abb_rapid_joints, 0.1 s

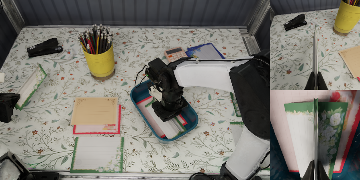R joints 35 100 58 -49 1 5, 227 -137 30, -2 -1 -100, 52 -85 0, 6. L joints 45 45 24 -28 48 40, 234 359 143, 83 -23 -50, -26 -97 1, 4. Camera -129 -41 704, 57 3 -82, 2 -100 -2
T_ROB_R: MoveAbsJ [35.4,99.6,57.8,-48.9,0.6,5.0], vmax, fine, tool0;
T_ROB_R: g_MoveTo 5.6;
T_ROB_L: MoveAbsJ [44.8,44.7,23.8,-28.3,48.3,40.5], vmax, fine, tool0;
T_ROB_L: g_MoveTo 3.7;

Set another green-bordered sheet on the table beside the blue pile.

T_ROB_R: MoveAbsJ [36.0,95.4,66.8,-62.1,1.0,5.6], vmax, fine, tool0;
T_ROB_R: g_MoveTo 0.0;
T_ROB_L: g_MoveTo 0.0;
